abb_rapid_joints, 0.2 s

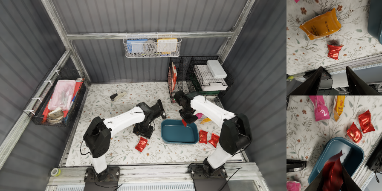R joints 23 96 76 -75 15 89, 272 -231 131, 1 -26 -96, -91 -41 10, 24. L joints -51 104 83 -77 2 -27, 185 64 115, -13 7 -99, -40 -92 -1, 56. Camera -114 52 879, 63 0 -78, -2 -100 -2
T_ROB_R: MoveAbsJ [22.9,95.7,75.9,-74.7,14.8,89.5], vmax, fine, tool0;
T_ROB_R: g_MoveTo 23.6;
T_ROB_L: MoveAbsJ [-51.4,104.4,83.5,-77.0,2.1,-27.4], vmax, fine, tool0;
T_ROB_L: g_MoveTo 56.0;

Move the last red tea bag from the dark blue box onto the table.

T_ROB_R: MoveAbsJ [19.4,104.4,84.6,-73.3,14.3,87.2], vmax, fine, tool0;
T_ROB_R: g_MoveTo 0.0;
T_ROB_L: g_MoveTo 56.7;
